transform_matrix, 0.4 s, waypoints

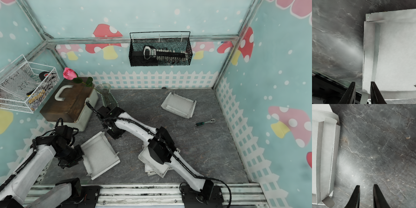R 293 141 76, 12 15 -98, 79 -61 0, 20. L 142 326 72, -1 -1 -100, 65 -76 0, 21. Camera -53 -79 796, 62 0 -78, 0 -100 0
right matrix: 0.601 0.790 0.122 0.293 0.775 -0.613 0.149 0.141 0.193 0.005 -0.981 0.076; gripper: 0.020
left matrix: 0.763 0.646 -0.007 0.142 0.646 -0.763 -0.005 0.326 -0.009 0.000 -1.000 0.072; gripper: 0.021

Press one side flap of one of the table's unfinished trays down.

right matrix: 0.602 0.789 0.122 0.293 0.775 -0.614 0.152 0.141 0.195 0.003 -0.981 0.077; gripper: 0.019
left matrix: 0.764 0.645 -0.007 0.144 0.645 -0.765 -0.007 0.327 -0.010 0.001 -1.000 0.062; gripper: 0.020
